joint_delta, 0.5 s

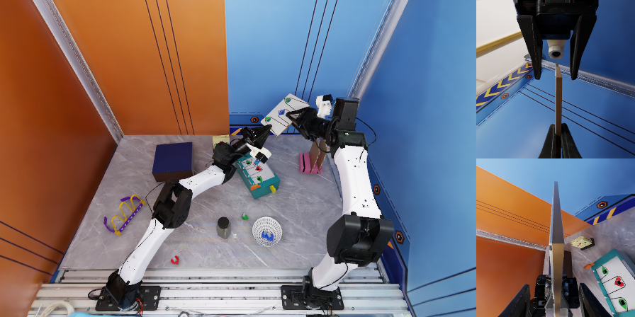R joints -7 96 102 -32 -44 43, 469 -249 383, 74 60 -31, 10 -54 -83, 48. L joints -38 151 126 63 27 64, 480 -173 332, 27 -79 55, 9 -54 -84, 5. Camera -134 -58 879, 65 0 -76, 0 -100 0

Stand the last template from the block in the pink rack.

R499503503492495496465 L500500500500500500495
